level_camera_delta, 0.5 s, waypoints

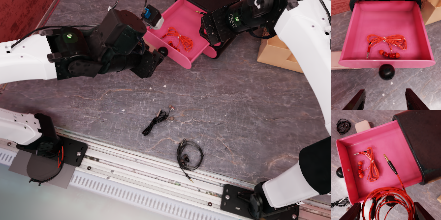R 124 462 425, -30 81 50, 86 1 50, 66. L -33 516 387, 49 65 58, 76 0 -65, 52. Camera 704, 0 92 40, 100 0 0

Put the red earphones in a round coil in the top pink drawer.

R450510584502501500482 L500500500500500500501
